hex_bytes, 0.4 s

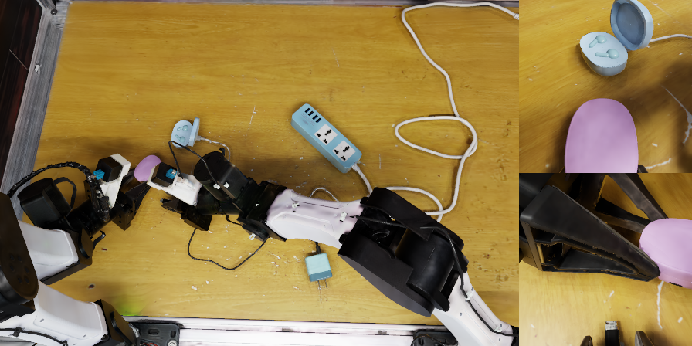R -178 776 214, -84 53 13, 22 11 97, 27. L -241 773 255, 55 41 73, 80 -1 -60, 37. Camera 793, -1 95 33, 100 1 0

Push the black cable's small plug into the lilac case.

7937FF8178048007F4B9A800800800800800800AE4
